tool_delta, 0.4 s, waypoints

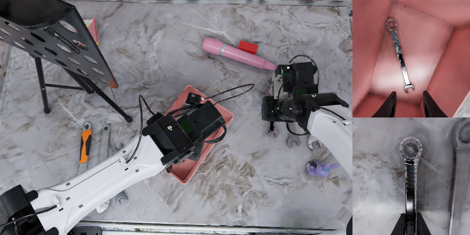R 272 731 219, 0 96 28, 100 1 -3, 13. L 14 668 113, 10 98 18, 96 -5 -29, 39. Camera 755, -1 97 26, 100 1 0

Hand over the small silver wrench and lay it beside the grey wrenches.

R492505504499497500487 L490489509506495501501
